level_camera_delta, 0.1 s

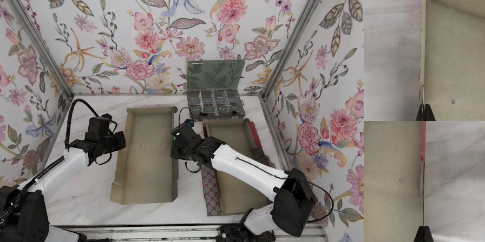R 0 725 410, -32 81 50, 94 35 4, 2. L -235 754 467, 26 75 60, 92 -38 8, 2. Camera 900, 2 79 61, 100 -2 0

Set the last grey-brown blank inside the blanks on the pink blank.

R540510480493483497498 L526490500503484503498
